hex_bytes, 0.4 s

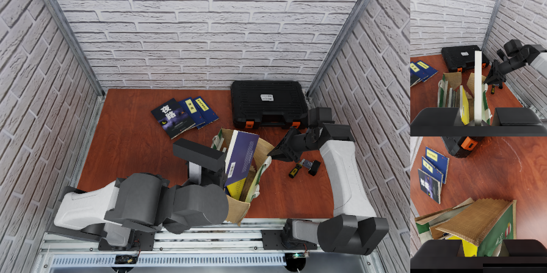R 243 696 364, -46 83 33, 68 56 -47, 11. L 48 499 201, 53 40 75, 85 -24 -47, 9. Camera 928, 1 84 54, 100 -1 0

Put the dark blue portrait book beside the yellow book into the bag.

800800800800800800FFF6AA7E89EB83E63D7CFFFF
